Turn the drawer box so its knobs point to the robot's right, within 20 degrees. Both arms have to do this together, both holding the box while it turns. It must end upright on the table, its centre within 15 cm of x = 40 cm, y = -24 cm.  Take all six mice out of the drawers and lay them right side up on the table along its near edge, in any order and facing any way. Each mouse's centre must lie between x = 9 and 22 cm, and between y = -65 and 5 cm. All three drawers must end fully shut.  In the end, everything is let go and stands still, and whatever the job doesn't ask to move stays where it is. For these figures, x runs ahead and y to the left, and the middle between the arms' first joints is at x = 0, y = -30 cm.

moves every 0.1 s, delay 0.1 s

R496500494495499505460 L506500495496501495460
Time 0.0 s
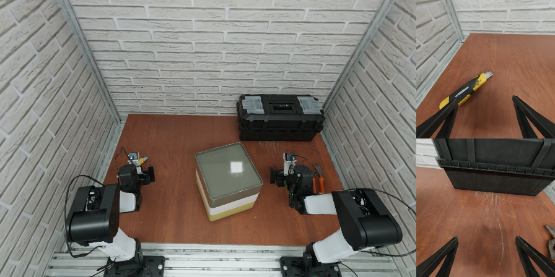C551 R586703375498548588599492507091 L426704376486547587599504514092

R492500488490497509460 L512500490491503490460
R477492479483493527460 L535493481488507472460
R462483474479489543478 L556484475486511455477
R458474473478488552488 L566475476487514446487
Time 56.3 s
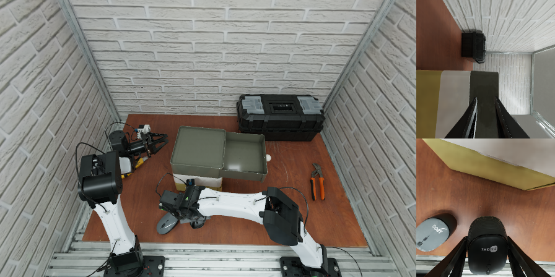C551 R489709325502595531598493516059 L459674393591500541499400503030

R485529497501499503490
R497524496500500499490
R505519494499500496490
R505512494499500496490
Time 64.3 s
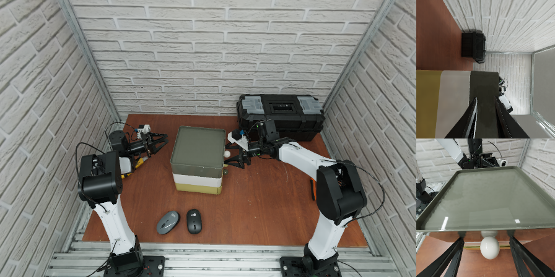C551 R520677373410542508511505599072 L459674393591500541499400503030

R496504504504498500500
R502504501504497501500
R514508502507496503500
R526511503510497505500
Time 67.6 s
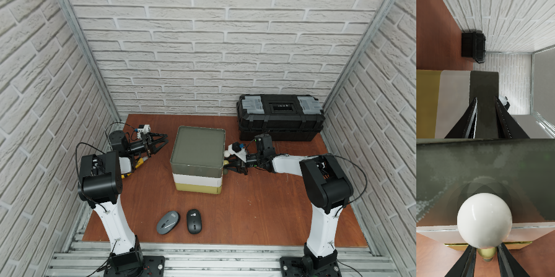C551 R522695374407536509511503599029 L459674393591500541499400503030

R561500475499494502490
R562499474499494502490
R560498473499495503490
R558496472499495503490
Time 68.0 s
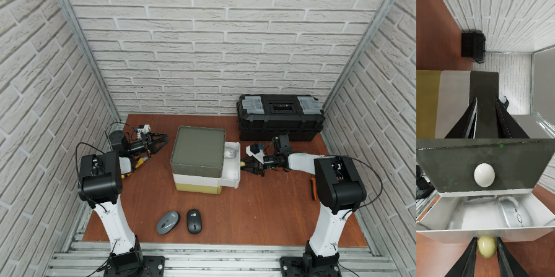C551 R543695372407535509511503599029 L459674393591500541499400503030

R552496474499495502490
R547495478500495501490
R534496488501497501490
R524497497501499501490
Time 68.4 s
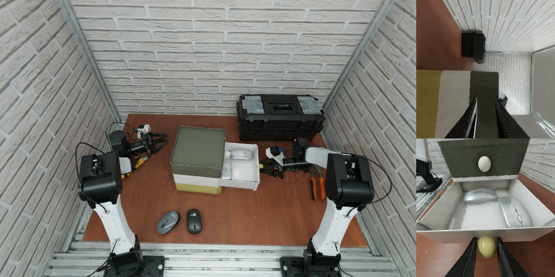C551 R560695370407536510511503599029 L459674393591500541499400503030

R512497499
R506497499
R503496498
R502497497
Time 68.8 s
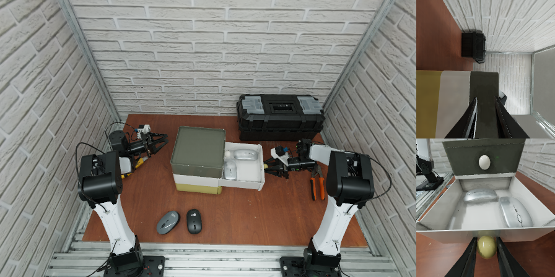C551 R562695370407536509511503599029 L459674393591500541499400503030

R502496497
R502497497
R501497498
R500497498
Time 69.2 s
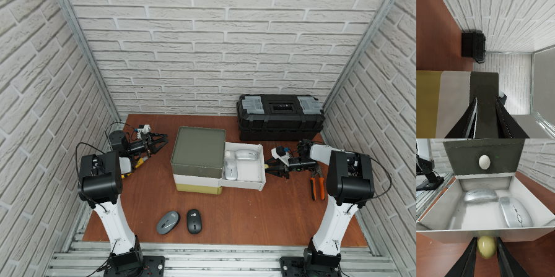C551 R563695369407536509511503599029 L459674393591500541499400503030

R499497498
R499497499
R499497500
R500497500
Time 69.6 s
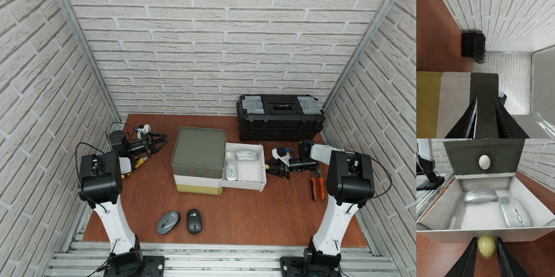C551 R563695369407536509510503599029 L459674393591500541499400503030

R500497500
R499497500
R499497501
R499497501
R499497501
R500497501
R500497501
R499498501501501501540
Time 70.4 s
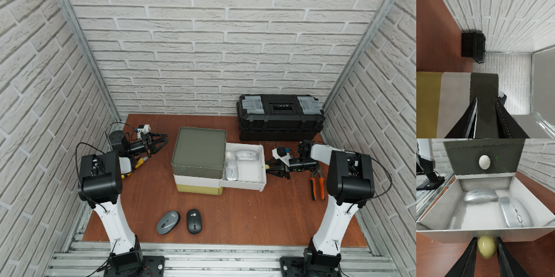C551 R563695369407536509510503599029 L459674393591500541499400503030

R499498502501501501540
R499499500499501500537
R499501497497501499510
R502498493495500498505
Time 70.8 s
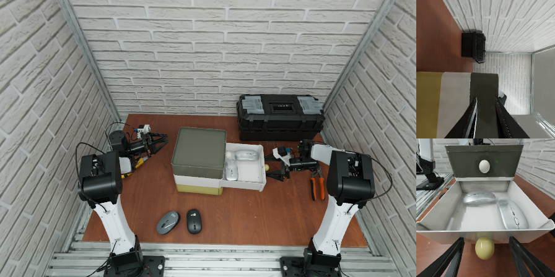C551 R563694370406533510510499599076 L459674393591500541499400503030

R504495490493499497500
R510481488489500487500
R515468488486501477500
R517460492489503461500
